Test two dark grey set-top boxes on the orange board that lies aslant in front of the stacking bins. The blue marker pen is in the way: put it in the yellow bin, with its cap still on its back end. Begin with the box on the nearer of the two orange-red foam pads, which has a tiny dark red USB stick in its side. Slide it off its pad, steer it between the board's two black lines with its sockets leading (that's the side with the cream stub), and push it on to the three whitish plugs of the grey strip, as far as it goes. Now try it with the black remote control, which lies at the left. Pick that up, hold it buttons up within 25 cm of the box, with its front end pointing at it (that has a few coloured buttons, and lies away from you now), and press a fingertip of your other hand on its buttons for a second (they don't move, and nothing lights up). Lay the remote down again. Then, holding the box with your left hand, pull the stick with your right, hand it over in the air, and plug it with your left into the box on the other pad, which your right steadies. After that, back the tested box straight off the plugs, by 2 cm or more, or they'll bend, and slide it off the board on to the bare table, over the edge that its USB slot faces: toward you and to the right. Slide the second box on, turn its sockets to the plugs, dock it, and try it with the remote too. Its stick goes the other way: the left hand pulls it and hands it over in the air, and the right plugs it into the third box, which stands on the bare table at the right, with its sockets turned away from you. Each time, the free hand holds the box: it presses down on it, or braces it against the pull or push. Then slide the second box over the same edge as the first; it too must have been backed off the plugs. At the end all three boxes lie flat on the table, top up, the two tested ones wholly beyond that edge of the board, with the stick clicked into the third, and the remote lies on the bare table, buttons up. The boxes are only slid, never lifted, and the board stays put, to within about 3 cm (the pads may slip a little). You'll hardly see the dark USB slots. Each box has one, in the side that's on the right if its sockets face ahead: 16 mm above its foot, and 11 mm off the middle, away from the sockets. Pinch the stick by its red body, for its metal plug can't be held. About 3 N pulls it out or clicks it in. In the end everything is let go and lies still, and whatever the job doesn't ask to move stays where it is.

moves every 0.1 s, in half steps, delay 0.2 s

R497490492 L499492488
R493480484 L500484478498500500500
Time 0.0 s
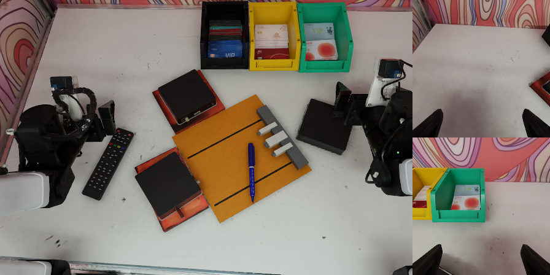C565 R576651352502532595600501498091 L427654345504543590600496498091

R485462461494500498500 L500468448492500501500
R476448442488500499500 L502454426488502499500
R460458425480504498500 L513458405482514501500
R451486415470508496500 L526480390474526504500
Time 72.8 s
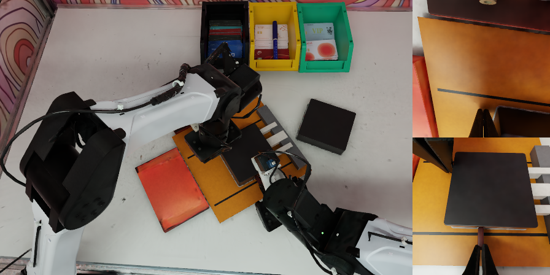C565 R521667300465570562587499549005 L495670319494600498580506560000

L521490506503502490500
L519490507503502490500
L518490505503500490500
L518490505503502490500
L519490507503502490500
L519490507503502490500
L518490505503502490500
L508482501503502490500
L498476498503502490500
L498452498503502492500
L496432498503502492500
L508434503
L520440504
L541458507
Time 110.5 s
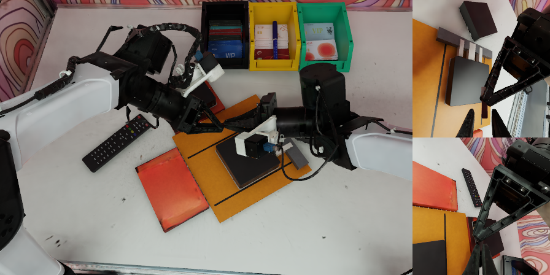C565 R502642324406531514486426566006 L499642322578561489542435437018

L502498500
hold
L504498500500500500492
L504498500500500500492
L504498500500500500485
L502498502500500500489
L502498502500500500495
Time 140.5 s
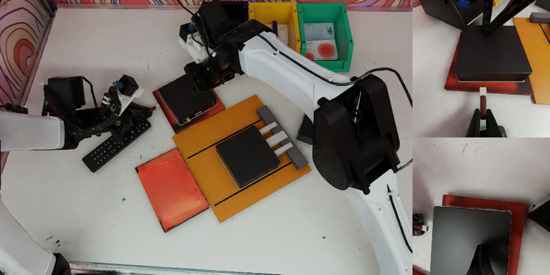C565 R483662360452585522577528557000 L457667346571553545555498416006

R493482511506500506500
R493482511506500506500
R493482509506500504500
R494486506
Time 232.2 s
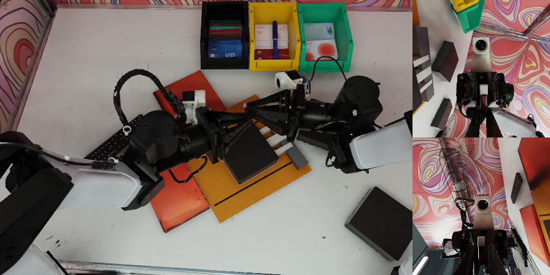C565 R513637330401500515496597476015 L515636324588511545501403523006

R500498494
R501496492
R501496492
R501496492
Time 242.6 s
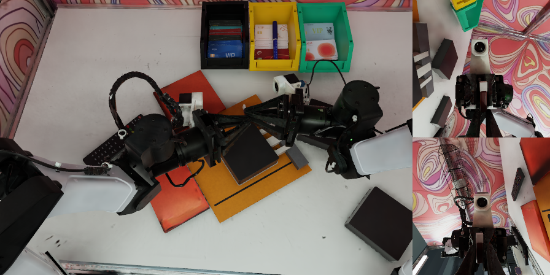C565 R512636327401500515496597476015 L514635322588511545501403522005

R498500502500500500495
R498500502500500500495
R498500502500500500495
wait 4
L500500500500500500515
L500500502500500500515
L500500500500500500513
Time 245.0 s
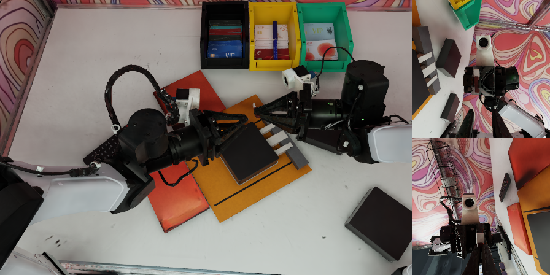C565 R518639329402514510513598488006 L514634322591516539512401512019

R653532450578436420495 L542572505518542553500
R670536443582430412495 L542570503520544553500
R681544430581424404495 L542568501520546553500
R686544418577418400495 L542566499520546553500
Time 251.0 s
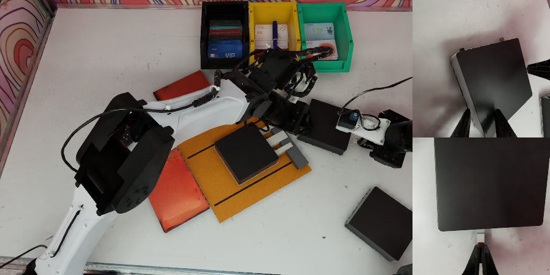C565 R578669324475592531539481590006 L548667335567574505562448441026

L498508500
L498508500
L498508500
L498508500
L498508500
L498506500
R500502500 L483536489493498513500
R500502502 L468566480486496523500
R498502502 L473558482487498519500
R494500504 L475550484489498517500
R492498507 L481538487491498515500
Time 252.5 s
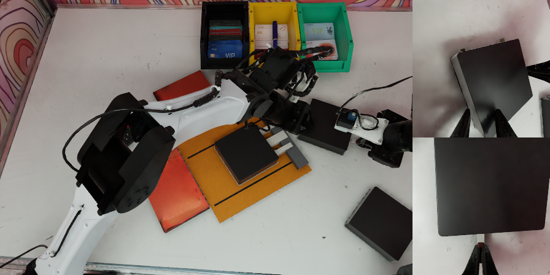C565 R578669325475592531539480590006 L549667335567574505562448441027

R492500499 L489520493495500508500
L489520493495500508500
R496500498 L489520493497500508500
L489520493497500508500
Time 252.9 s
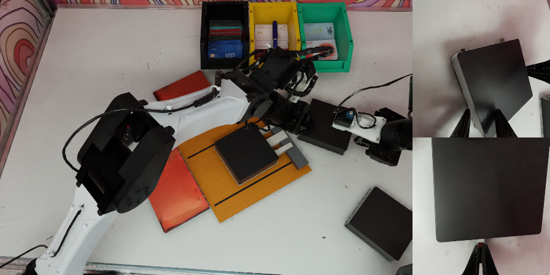C565 R577669326475592531539480590006 L549667335567574505562448441027

L489520493497500508500
L489520493496500506500
L489520493496500506500
L489520493496500506500
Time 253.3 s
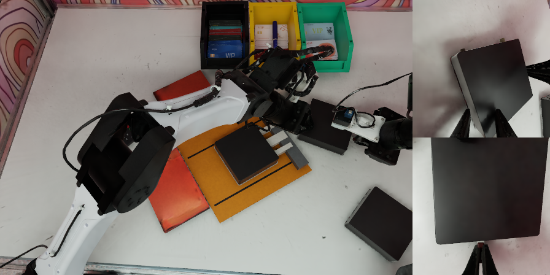C565 R576669326474591532539480590006 L549667335567574505562448441027

L489520493496500506500
L489518493496500506500
L489520493496500506500
L489520493496500506500
R477492510505496508495 L446610452477500538500
R450484522511490517495 L403700409457500567500
R397452538525476542495 L393734358444506576500
R343420552537458567495 L385768306432514583500
R312394556548446581495 L420744287433524567500
R280370559557432594495 L454720267432532553500
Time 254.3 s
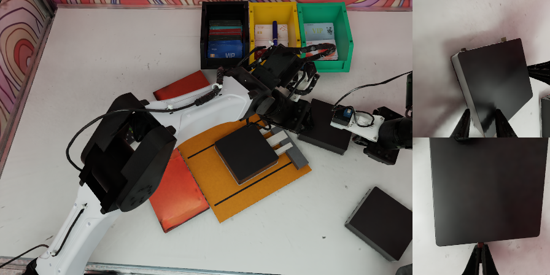C565 R576669326475592531540480590006 L549667335565575503563448442027

R280364557557430596495 L458716264432534551500
R276356555560428600495 L462714262434534551500
R276356555560428600495 L460714264434534551500
R276356555560428600495 L460716264434534551500
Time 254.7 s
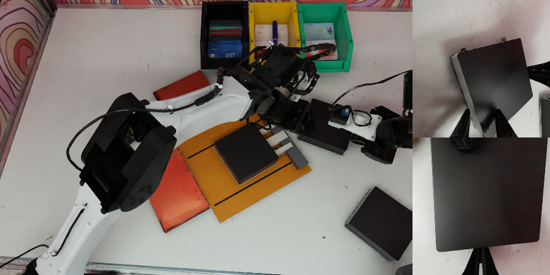C565 R575669327474591531539480590006 L549667335565576503563448442027

R341404548543450567495 L452694317446524550500
R409454539527472536495 L444672372459512547500
R448474524516484521495 L461606433478504532500
R484494507504496506495 L477542494497496514500
R492498503502498502495 L483542493497498512500
R498504498498500498495 L487534493497498508500
R498504498 L489530493499498508500
L492526495498500506500
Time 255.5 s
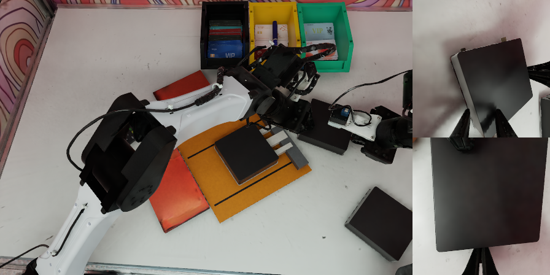C565 R575669327475592531539480590006 L549667335565576503563448442027

L492528495498500506500
R498502502 L492528495498498506500
R498502502 L492528495498498506500
R498502502 L492528495498500506500
L492528495498498506500
L492528495498500506500
R498502498 L492528495498500506500
R498502498 L492528495498498506500
R498502500 L492528495498498506500
L492528495498500506500
L492528495498498506500
L492528495498500506500
L492528495498500506500
R498502500500500500517 L492528495498498506500
R498502500500500500517 L492528495498500506500
R498502500500500500514 L492528495498500506500
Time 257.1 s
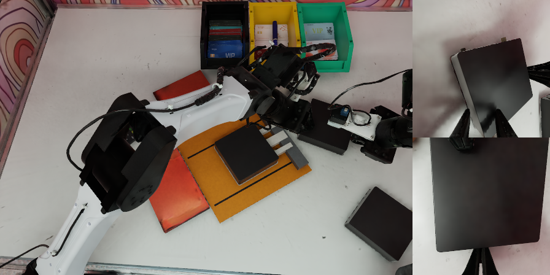C565 R575669327475592531539481590008 L549667335565576503563448442027

R500494504 L492528495498500506500
R500490506506500500500 L492528495499500508500
R500490506506500500500 L492528495499500508500
R506484504506500500500 L492528495498500506500
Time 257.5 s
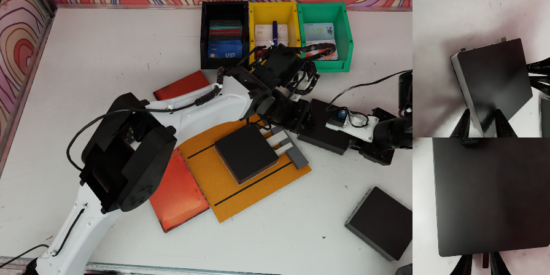C565 R574671326475593528539483591022 L549667335565575503563448442027

R510478499 L492528495498500506500
R518468495 L492528495498500506500
R525460490 L492528495498500506500
R525464488 L492528495499500508500
R523470488 L492528495498500506500
R519464489 L490512497498500506500
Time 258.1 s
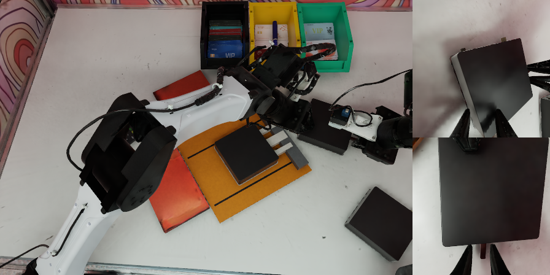C565 R576667325475592531539481590022 L549667335565575503563448442027

R515450491498500500500 L488498499498500506500
R518430495 L482476501497500508500
R518418495 L478454504497500508500
R511420491 L470422504497500508500
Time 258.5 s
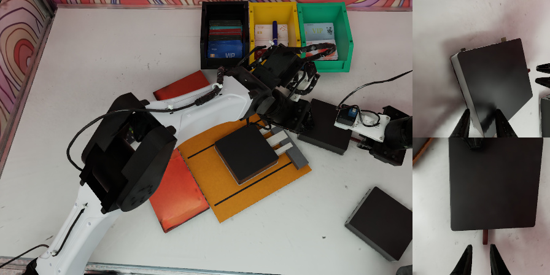C565 R577662324474592530538481590022 L549667335565576503563448442027

R505426486 L468392502496504506500
R495434482498500498500 L453370514508520501500
R489438481 L438356527518534495500
R479444482496498498500 L415364537527550492500
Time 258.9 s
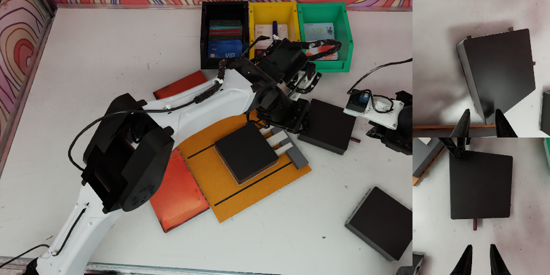C565 R577651325474591532538480590022 L545662334557582500567453443027

R475448486496496498500 L405362537533562487500
R469460490494490498506 L406356533541570483500
R463470491492486499506 L410356527545574479500
R438486497488464499517 L407370513545576479500
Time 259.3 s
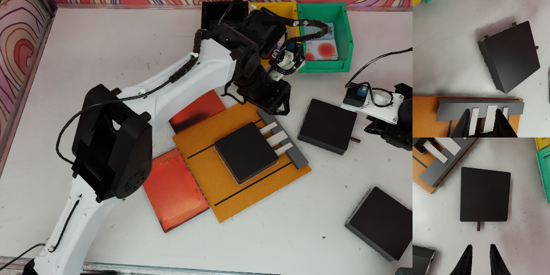C565 R571644324472591530534480592024 L530655343553585496555462426027

R416504502484446501515 L402374507547576480500
R396522504478428502522 L394388500543576483516
R388526502476420504515 L385400493539578487516
R386522501476418506522 L379426489533578491523
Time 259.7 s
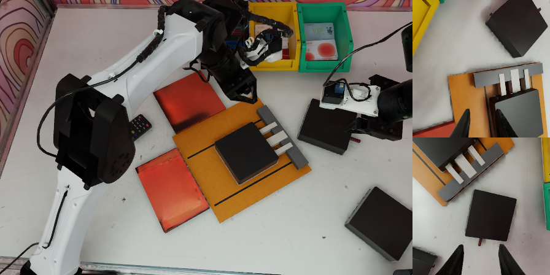C565 R558644326466592518511485598048 L513652348550586491528474407034

R386518501476418506515 L375448487530578496515
R398524498478426506520 L377458487530574494520
R409530495478432506512 L379470487530568496513
R449544484482452503506 L394472484528558494514
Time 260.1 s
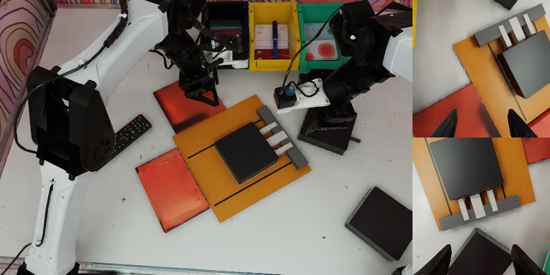C565 R536649331461592494469493595076 L493653349543589484495484401062

R481550481484470501500 L411460489529548492508
R506546477488486499500 L442440496529538490508
R513540481490492499500 L460432503529530488500
R515530485492496497500 L483430507525520486500
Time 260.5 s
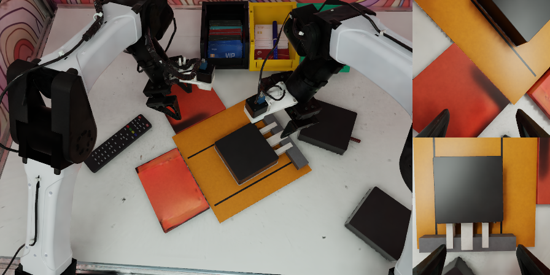C565 R527656331461590482451497587082 L476660346535591477472487405077

R513520491492498497500 L492432505519512487500
R514514493494500498500 L500432506517506487500
R515512491492500497500 L502432506515502487500
R515510491492500497500 L502432506515500487500
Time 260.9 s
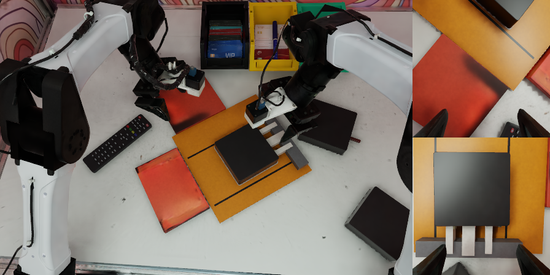C565 R528658331462590481450497587082 L474660346534591478464491407079

R515510489492500497500 L502430504513498487500
R513508489492500497500 L502434504513498487500
R511506489494500496500 L504446504509498489500
R511504491494500498500 L508466497503498492500
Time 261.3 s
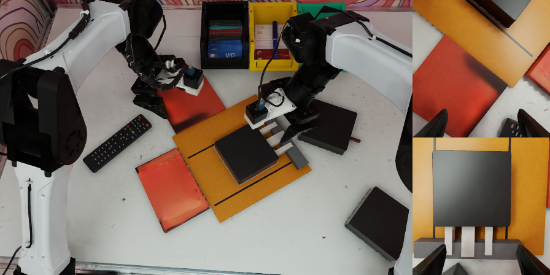C565 R528659330462590480449498586082 L473655347535592482463496407079

R508502493 L508488495
R506502496 L506500496
L504502496
L502502498
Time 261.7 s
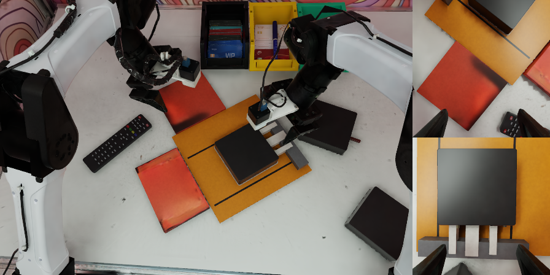C565 R529659329463590478449500586082 L474651347539591485464500407079

hold
hold
hold
hold
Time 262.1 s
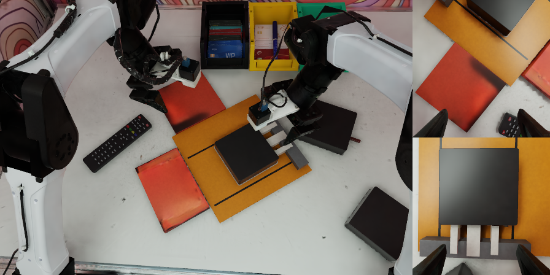C565 R529659329463590477449501586082 L474651347539591484464499407079

hold
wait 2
L500504500
L500506500
L500506500
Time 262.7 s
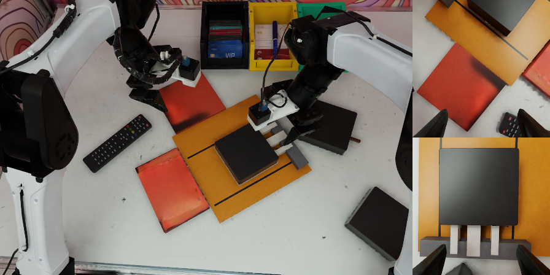C565 R529659329463590477449501586082 L474650347539591484464499407079

R502510496 L498506500
R504522494502504500500 L498506500
R505530492 L500506500
R502528500506506502500 L500504500
R495516510510506503500 L500504500
R487510515512506503500 L498504500
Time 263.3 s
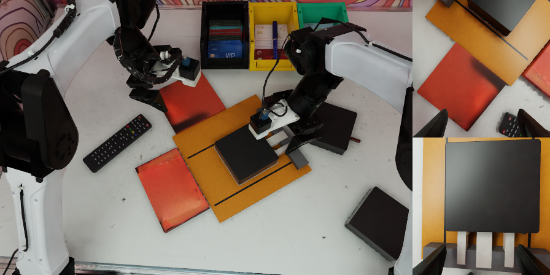C565 R531665325464589473450506586082 L474650347539591484464499407079

R485514513512504499500 L498504500
R485518513510504499500 L498504500
R483522513510502497500
R481524511510502497500
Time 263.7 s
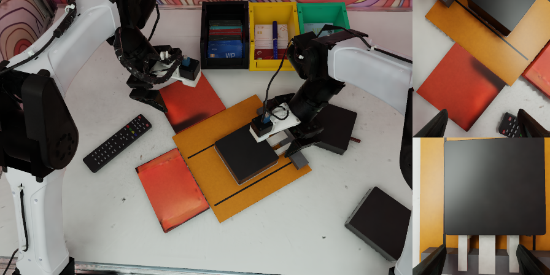C565 R530666325461589475452504587082 L474651347539591484464499407079

R475526508510500497500
R470528504510500497500
R458528497510498497500
R449526490508498497500
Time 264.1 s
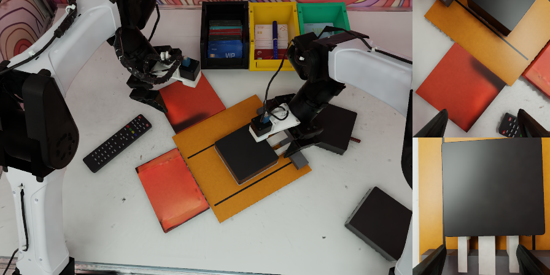C565 R530666325461589476453503588082 L474651347539591484464499407079

R443526482506496496500
R446516482
R453504488
R457502487
